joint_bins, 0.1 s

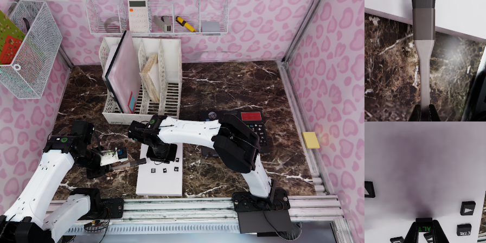R joints 65 118 91 -64 -1 77, 162 47 62, -3 -1 -100, -21 -98 1, 16. L joints -5 54 37 -69 15 73, 129 247 92, 4 -27 -96, -98 -20 1, 10. Camera -137 -27 875, 50 0 -87, -4 -100 -2

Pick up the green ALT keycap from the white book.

125 119 120 135 122 116 26 124 129 128 130 127 123 0
